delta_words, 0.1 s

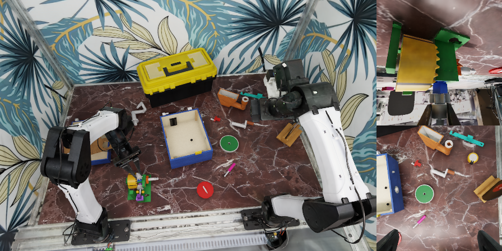R 243 579 429, -6 87 48, 100 2 8, 92. L -202 788 303, 39 73 -56, 84 -4 54, 19. Camera 882, -1 84 55, 100 1 0

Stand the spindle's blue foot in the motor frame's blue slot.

R right 0 close 1 L left 2 up 3 tipnear 1 ccw 4 close 19
